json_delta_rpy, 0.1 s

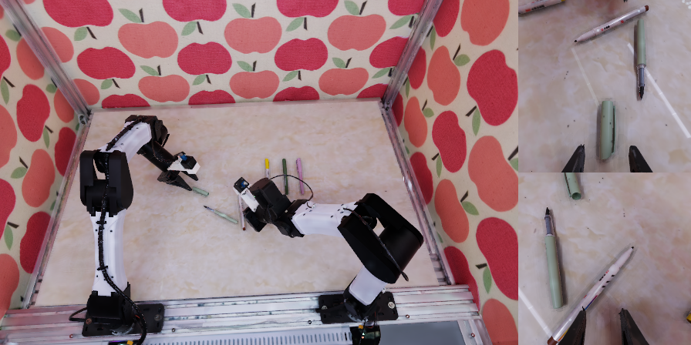R 285 -31 39, 47 46 -75, 71 -70 1, 30. L 386 149 45, -32 -63 -70, -90 43 2, 36. Camera -137 -44 913, 53 -2 -84, -5 -100 -1

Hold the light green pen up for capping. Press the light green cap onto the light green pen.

{"right": {"position": {"x": -2.8, "y": 6.7, "z": -1.2}, "rotation": {"roll": -0.1, "pitch": 0.0, "yaw": 1.4}, "grip": 0.29}, "left": {"rotation": {"roll": -0.1, "pitch": 0.0, "yaw": 0.1}}}
